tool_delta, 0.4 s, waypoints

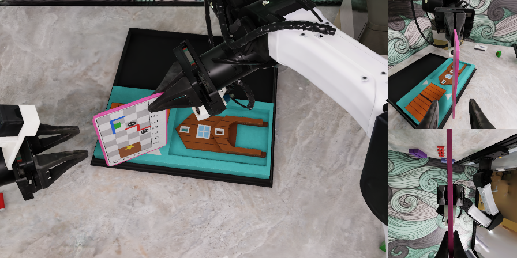R -61 502 332, -88 30 -38, 41 6 -91, 4. L -179 535 283, 89 17 41, 42 2 -91, 36. Camera 731, -1 87 50, 100 1 0

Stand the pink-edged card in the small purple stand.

R498497501498493504496 L500500543499499501499
